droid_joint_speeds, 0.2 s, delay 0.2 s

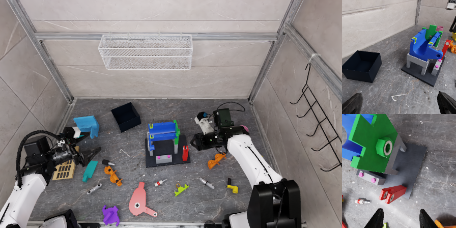R joints 8 81 61 -41 -25 -7, 325 -187 164, 36 49 -80, 43 -85 -32, 45. L joints 19 58 32 -9 63 31, 288 247 217, 65 -72 -24, -74 -67 0, 94. Camera -115 -77 873, 65 1 -76, 1 -100 0

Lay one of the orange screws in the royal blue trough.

[-0.16, -0.18, -0.35, 0.20, 0.12, 0.56, 0.53, 0.00, 0.00, 0.00, 0.00, 0.00, 0.00, 0.00]
